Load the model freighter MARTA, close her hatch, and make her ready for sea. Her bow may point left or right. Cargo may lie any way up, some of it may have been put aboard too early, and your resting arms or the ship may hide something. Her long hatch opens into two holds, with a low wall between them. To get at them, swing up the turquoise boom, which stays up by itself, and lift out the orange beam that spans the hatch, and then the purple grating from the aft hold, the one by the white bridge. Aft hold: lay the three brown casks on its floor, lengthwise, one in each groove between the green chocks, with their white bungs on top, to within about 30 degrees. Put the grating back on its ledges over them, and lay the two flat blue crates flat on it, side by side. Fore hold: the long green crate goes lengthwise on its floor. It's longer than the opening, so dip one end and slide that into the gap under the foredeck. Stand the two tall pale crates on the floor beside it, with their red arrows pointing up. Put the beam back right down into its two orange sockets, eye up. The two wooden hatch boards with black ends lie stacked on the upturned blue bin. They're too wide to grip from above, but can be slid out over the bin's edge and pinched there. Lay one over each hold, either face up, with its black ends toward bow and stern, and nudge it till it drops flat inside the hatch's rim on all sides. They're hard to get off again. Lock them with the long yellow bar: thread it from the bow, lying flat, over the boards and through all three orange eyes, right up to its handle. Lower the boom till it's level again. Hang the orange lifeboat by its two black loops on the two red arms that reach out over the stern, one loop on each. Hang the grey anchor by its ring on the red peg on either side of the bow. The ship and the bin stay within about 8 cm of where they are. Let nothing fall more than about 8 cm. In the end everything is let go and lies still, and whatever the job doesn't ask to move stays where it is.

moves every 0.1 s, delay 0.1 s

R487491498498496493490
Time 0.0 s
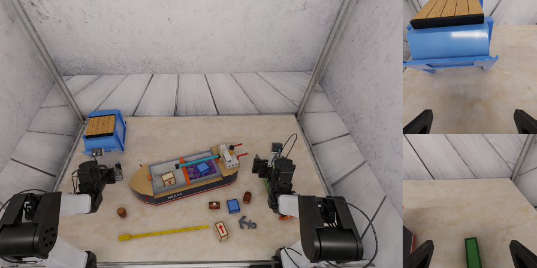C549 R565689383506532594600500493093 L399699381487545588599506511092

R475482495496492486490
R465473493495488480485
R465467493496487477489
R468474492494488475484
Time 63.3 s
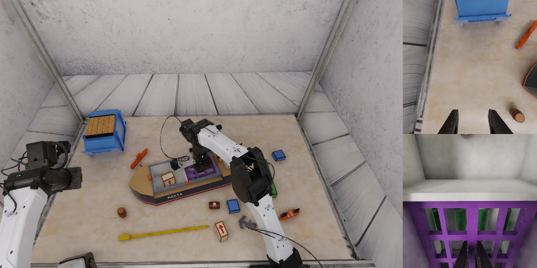C549 R495705377499600501472499596009 L390669347486584553599508513033

R500501500500500499491
R500496500
R501491499
R501485499
R501480499
R501477499
R501477498
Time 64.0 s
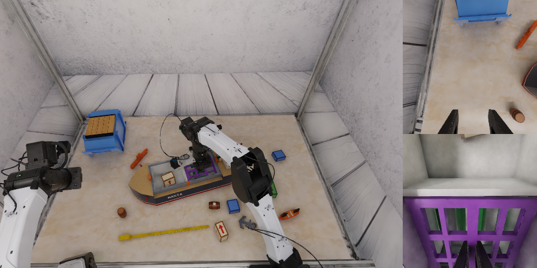C549 R495701377499600501472498596009 L390669347486584553599508513033

R501477498
R501478498
R501482498
R502488497
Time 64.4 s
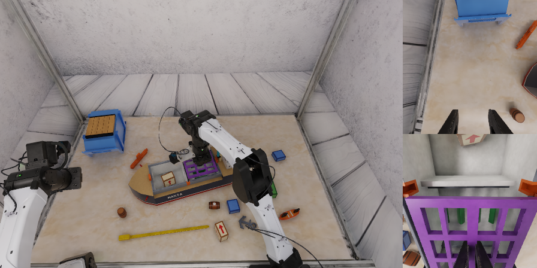C549 R495692378497600504472495596009 L390669347486584553599508513033

R503497496496500497491
R503504496496500497491
R502509497496500497491
R502513497496500497491
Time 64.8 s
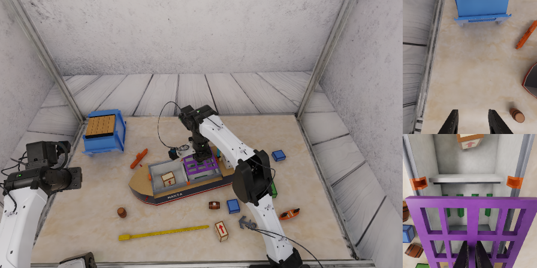C549 R495688377497600504472495596009 L390669347486584553599508513033

R501512498496500497491
R501513498496500497491
R501511499497500498491
R500506500
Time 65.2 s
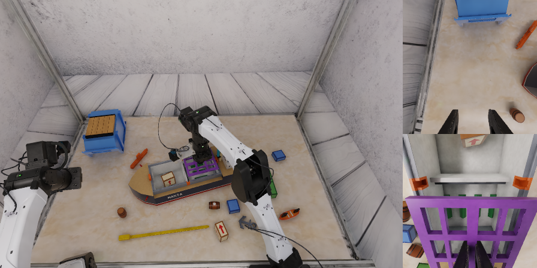C549 R495691377500600501472499596009 L390669347486584553599508513033

hold
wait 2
R503483483500503500491
R505468466500506500491
R507452451501508501491
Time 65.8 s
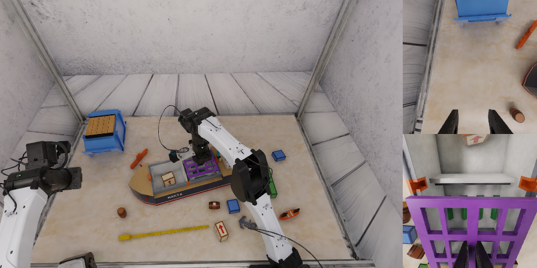C549 R496692374501600498474502597009 L390669347486584553599508513033

R507436446504508503491
R509432448507509506491
R512438449507510507491
R522449453507511507491
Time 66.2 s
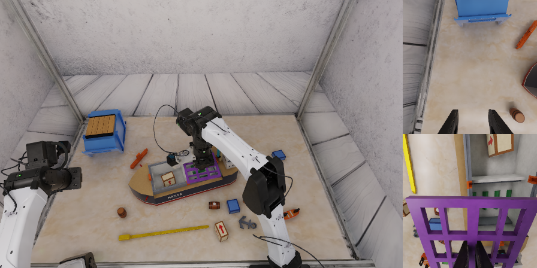C549 R498672357497600504480495598009 L390669347486584553599508513033

R528455457507511508491
R537469469505511505491
R541479481504510503491
R543490488501509501491
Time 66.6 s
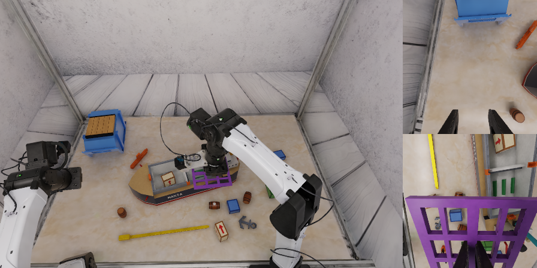C549 R507660345492599510488489599009 L390669347486584553599508513033

R547497495500509499491
R547498496500507499491
R547496495500506498491
R533496495
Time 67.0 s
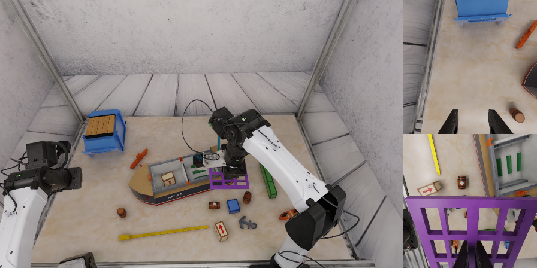C549 R522660345494599509500491600009 L390669347486584553599508513033

R534498495500501499491
R539501493499501498491
R548502493499503497491
R547505498499502497491
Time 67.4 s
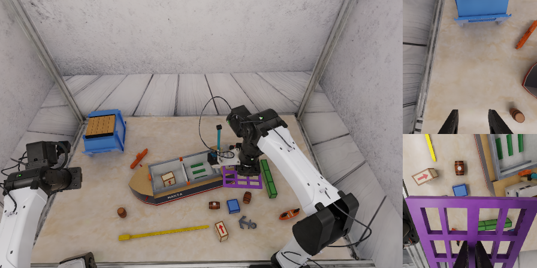C549 R534660346496600509506491599009 L390669347486584553599508513033

R544510502497501497491
R542516506496500497491
R538520511497499498491
R535525515497499498491
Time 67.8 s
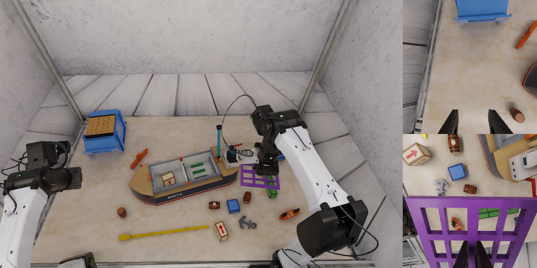C549 R548664347499600505512495599009 L390669347486584553599508513033

R533527520
R524521517500498499491
R524521517502498499491
R526522518503499499491
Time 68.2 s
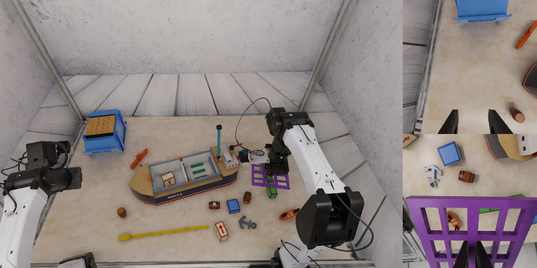C549 R556671352500600502513499599009 L390669347486584553599508513033

R533527519
R526522516502500499491
R525522517
R526523518503499499491
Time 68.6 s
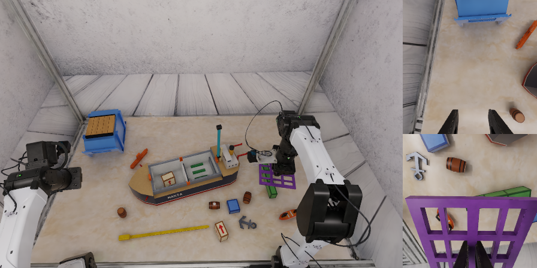C549 R565678356500600501516499599009 L390669347486584553599508513033

R532528520502500499491
R525523515
R525523516502499499491
R526524516503499499491
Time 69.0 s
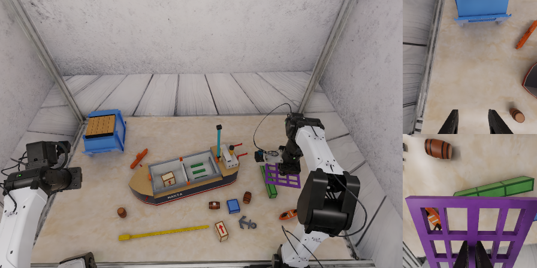C549 R573685361500600501518499598009 L390669347486584553599508513033

R533529517502501499491
R525524513
R524524514
R525524515502500499491
